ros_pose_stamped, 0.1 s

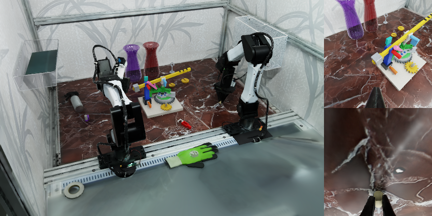R 226 -298 19, -9 17 -98, -87 -50 0, 12. L 248 219 219, 70 -54 -47, -61 -79 0, 0. Camera -805 397 861, 76 -26 -60, -32 -95 0
right_pose: {position: {x: 0.2261, y: -0.2979, z: 0.0192}, orientation: {x: -0.863, y: 0.497, z: 0.083, w: 0.049}}
right_gripper: {position: 0.0117}
left_pose: {position: {x: 0.2482, y: 0.2192, z: 0.2188}, orientation: {x: 0.810, y: -0.277, z: 0.488, w: 0.168}}
left_gripper: {position: 0.0000}

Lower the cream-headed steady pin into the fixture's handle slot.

right_pose: {position: {x: 0.2271, y: -0.2973, z: 0.0297}, orientation: {x: -0.865, y: 0.494, z: 0.078, w: 0.048}}
right_gripper: {position: 0.0000}
left_pose: {position: {x: 0.2480, y: 0.2190, z: 0.2187}, orientation: {x: 0.810, y: -0.277, z: 0.488, w: 0.169}}
